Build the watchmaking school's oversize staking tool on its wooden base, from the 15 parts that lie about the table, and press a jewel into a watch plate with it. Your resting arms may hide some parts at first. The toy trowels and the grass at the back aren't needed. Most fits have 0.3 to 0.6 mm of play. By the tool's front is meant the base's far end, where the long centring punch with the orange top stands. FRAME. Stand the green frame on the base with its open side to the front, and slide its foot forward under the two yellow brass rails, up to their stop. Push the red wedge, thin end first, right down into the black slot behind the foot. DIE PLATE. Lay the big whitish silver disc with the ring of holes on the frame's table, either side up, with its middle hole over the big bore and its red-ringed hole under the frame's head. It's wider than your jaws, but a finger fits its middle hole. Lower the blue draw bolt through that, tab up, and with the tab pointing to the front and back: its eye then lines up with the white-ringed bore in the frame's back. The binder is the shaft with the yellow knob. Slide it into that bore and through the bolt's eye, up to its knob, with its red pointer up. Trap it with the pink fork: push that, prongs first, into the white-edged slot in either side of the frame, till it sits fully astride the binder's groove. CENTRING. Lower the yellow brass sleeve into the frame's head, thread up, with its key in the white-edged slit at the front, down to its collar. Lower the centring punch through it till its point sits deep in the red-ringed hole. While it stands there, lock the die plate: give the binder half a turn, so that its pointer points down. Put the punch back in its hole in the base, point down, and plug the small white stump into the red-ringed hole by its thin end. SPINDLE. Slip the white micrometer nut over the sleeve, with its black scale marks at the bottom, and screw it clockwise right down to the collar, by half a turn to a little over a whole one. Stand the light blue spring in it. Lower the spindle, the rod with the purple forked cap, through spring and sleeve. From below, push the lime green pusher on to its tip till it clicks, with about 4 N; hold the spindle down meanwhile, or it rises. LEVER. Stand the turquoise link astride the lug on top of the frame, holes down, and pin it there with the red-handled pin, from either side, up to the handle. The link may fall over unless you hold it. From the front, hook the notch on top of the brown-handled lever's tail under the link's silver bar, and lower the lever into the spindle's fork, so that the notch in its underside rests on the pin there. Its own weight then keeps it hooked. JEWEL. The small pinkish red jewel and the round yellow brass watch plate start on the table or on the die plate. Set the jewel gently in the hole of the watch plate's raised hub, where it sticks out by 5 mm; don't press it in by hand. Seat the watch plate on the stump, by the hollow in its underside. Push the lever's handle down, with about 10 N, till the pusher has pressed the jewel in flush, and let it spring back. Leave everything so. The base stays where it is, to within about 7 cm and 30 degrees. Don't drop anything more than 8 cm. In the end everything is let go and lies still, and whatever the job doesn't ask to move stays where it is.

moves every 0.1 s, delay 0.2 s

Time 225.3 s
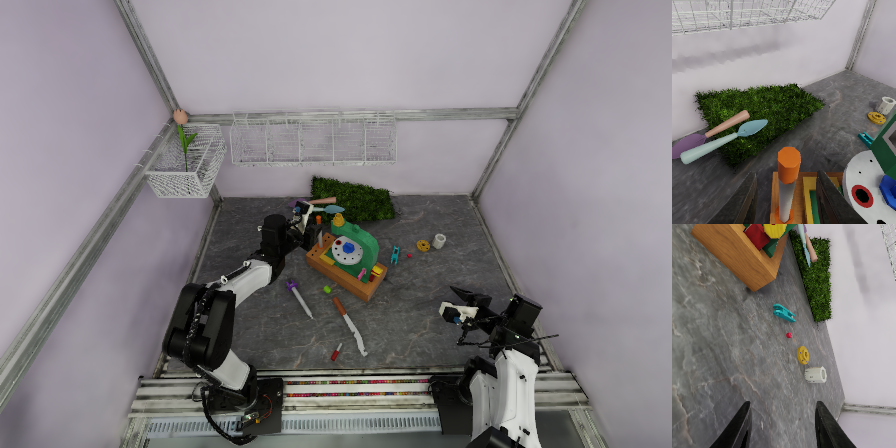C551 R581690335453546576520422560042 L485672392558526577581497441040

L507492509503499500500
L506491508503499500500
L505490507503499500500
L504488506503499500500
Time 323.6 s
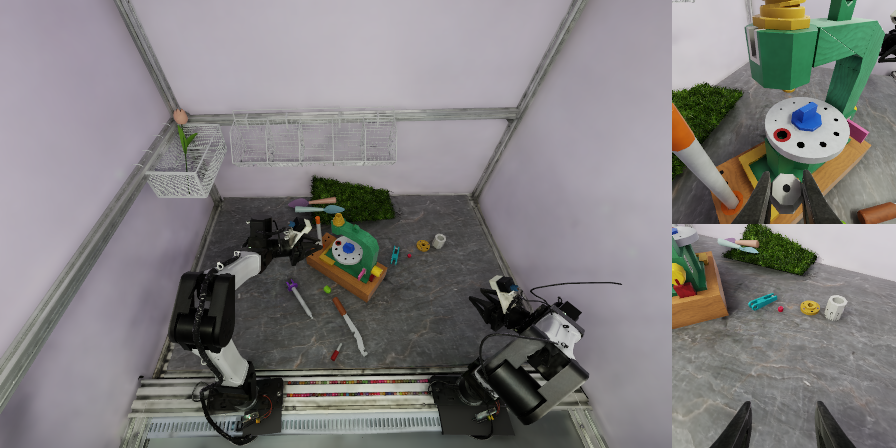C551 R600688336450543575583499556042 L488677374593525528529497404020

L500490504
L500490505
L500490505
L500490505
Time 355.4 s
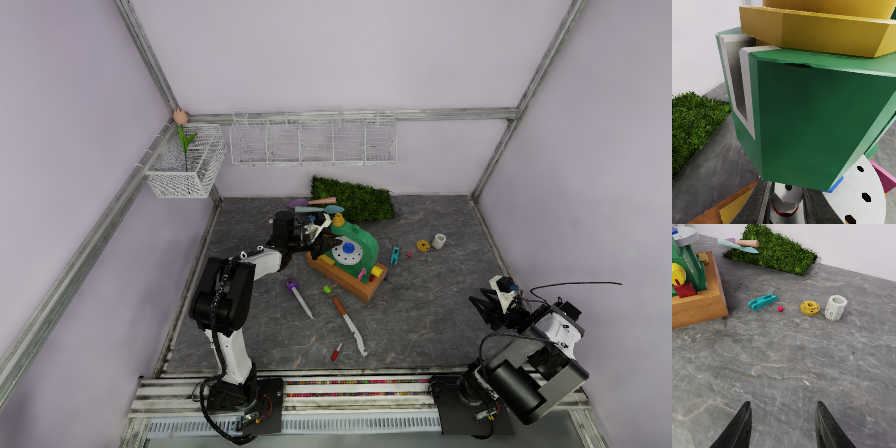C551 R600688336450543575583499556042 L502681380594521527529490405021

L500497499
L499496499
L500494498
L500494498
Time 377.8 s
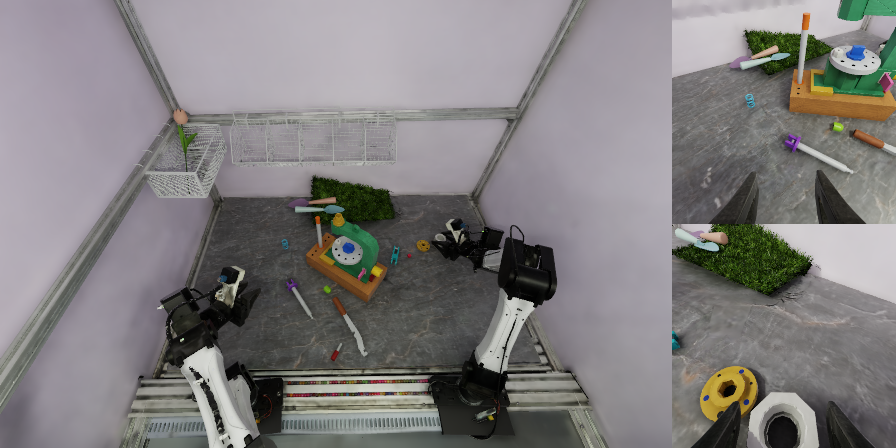C551 R593711404436539567572498570054 L443673335544541580588498452038

R500501499500500500488
R499501499499500501488
R499501499499500501488
R499501499499500501488
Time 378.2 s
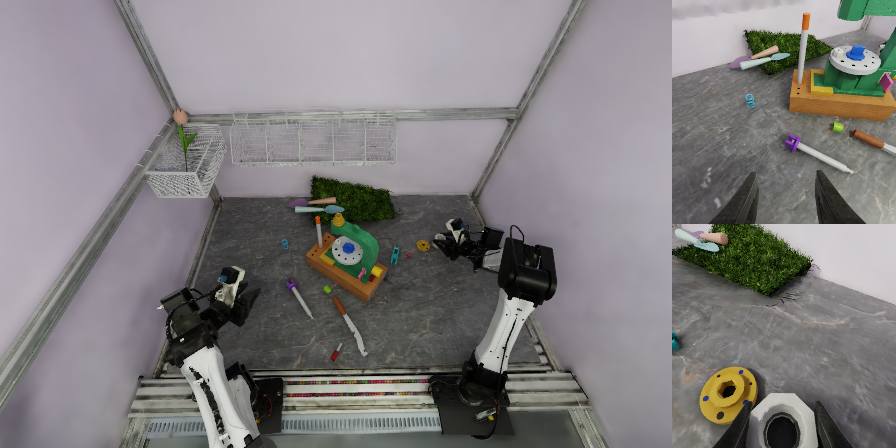C551 R594711404436539567572498570038 L443673335544541580588498452038

R499501499500500500494
R499501499500500500494
R499501499500500500494
R500501499500500500504
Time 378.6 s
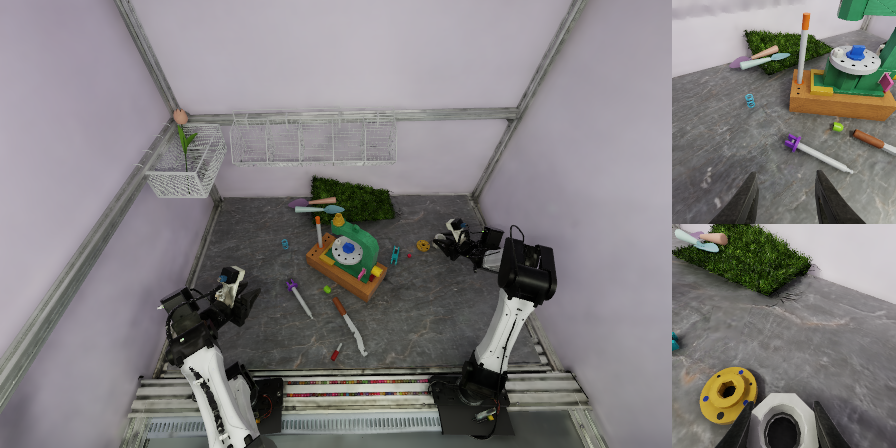C551 R593711404436539567572498569038 L443673335544541580588498452038

hold
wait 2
R499497497497500501500
R498493494495499502500
R494478491494498502500
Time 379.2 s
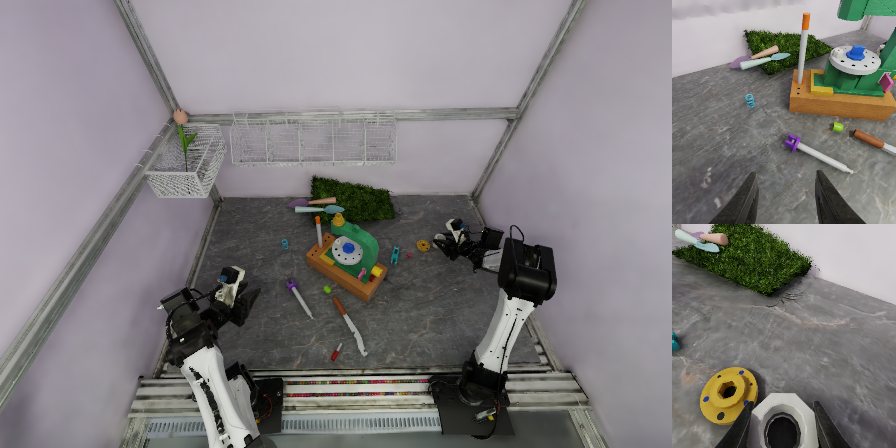C551 R593711404436538567572498570038 L443673335544541580588498452038

R489463489494496502500
R481445488496492501500
R475429490500489500500
R468423491503487500500
R463425488503486501500
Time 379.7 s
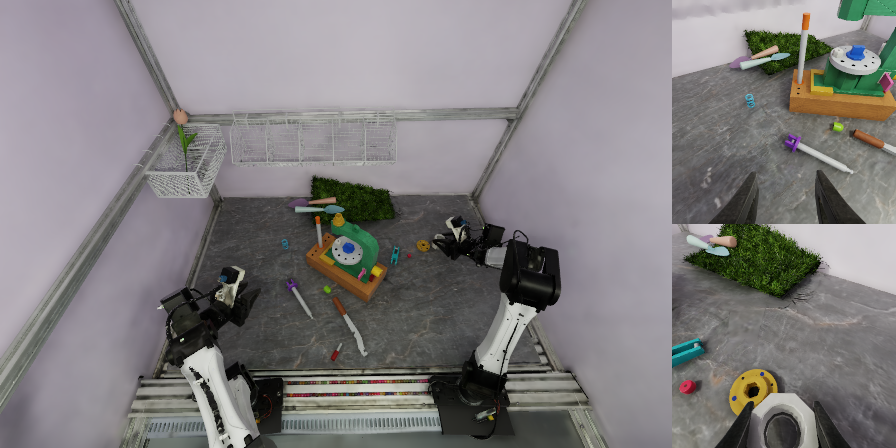C551 R588699401433542560568505573038 L443673335544541580588498452038

R457434483502486501500
R453439480501486501500
R451441478501485501500
R451439478502485501500
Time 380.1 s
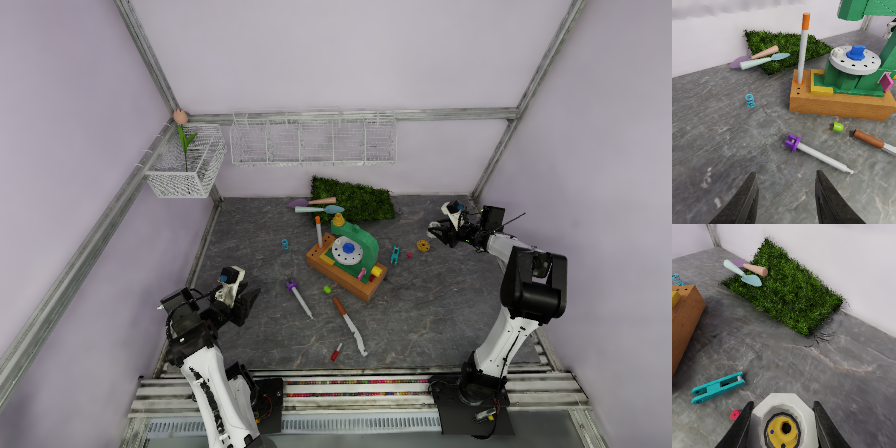C551 R578684398426542553560504580038 L443673335544541580588498452038

R452438478502486501500
R452438476502486501500
R452438475502486502500
R453438475502487502500
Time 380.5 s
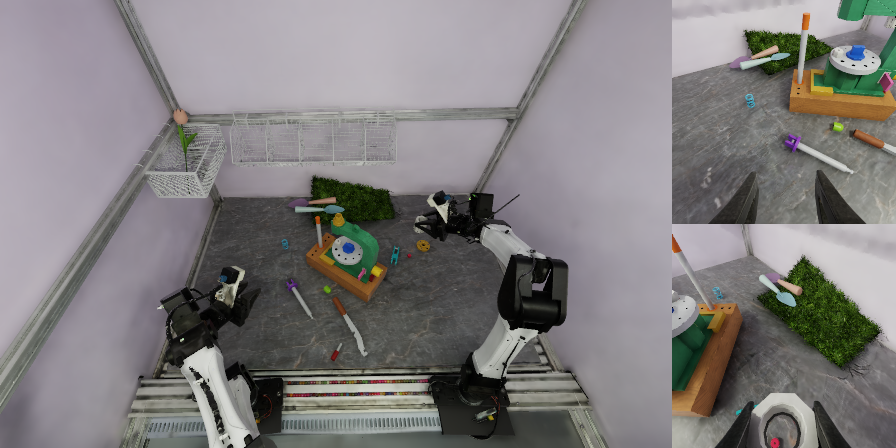C551 R560669393419542540547505588038 L443673335544541580588498452038

R454439474502487502500
R454438473501487501500
R454438473501487501500
R455439472500488501500
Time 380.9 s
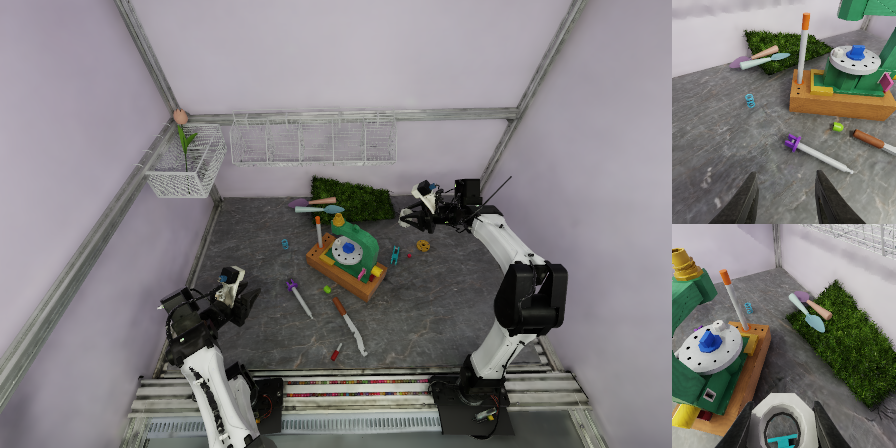C551 R546657389414542530535504593038 L443673335544541580588498452038

R456445472499488501500
R458450474498488501500
R463466480498489500500
R471481483498490500500
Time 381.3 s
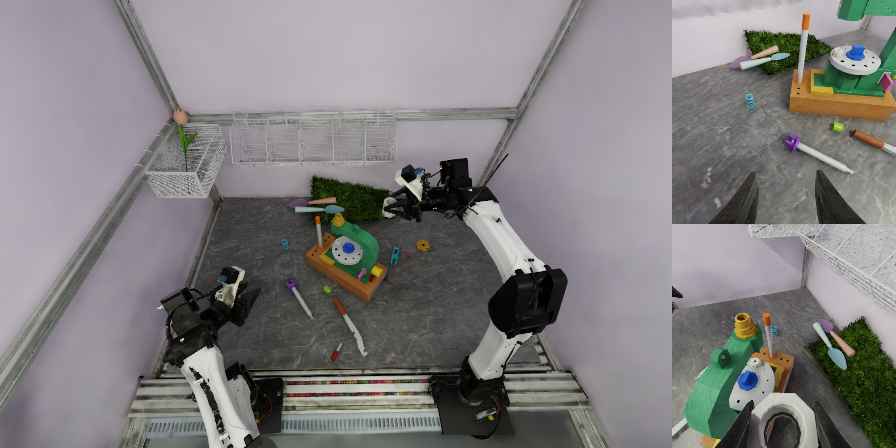C551 R529636382410539518519499598038 L443673335544541580588498452038

R478491485498492500500
R484492488499493500500
R488488490501494501500
R490488492503494501500
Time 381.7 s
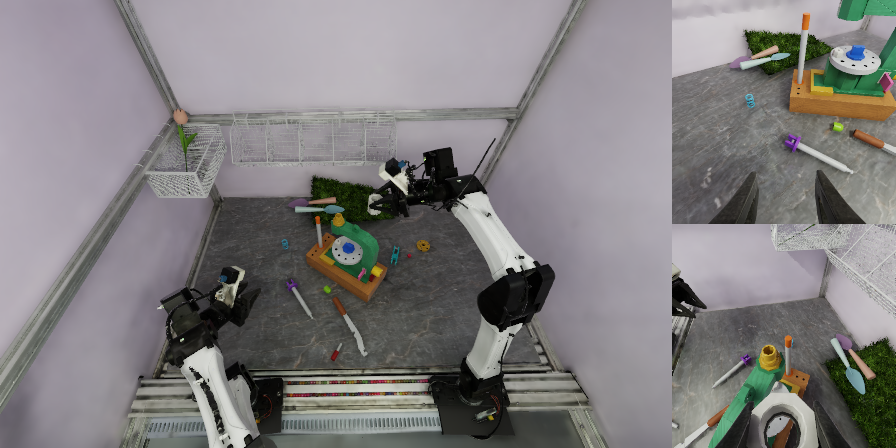C551 R521635380409540511513502599038 L443673335544541580588498452038

R492491492503494501500
R492494492503494501500
R492495492502494502500
R492495492502494502500
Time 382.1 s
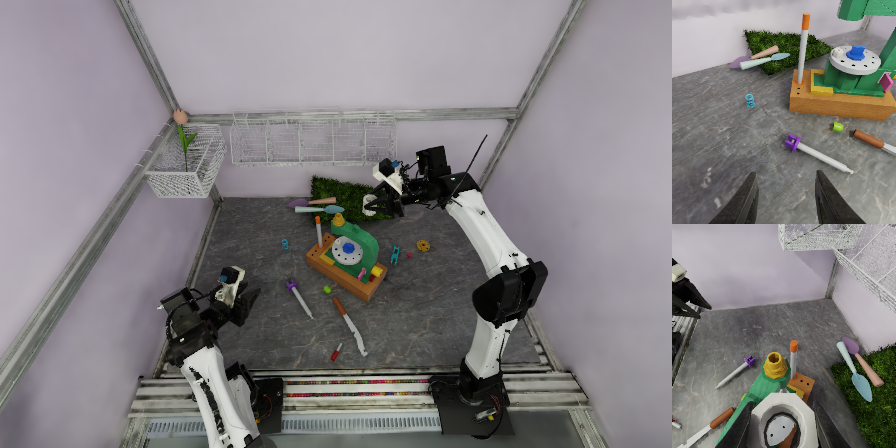C551 R519635379409541508509501600038 L443673335544541580588498452038

R492494492503494502500
R493493493503495502500
R496490493503496503500
R498488494503497503500
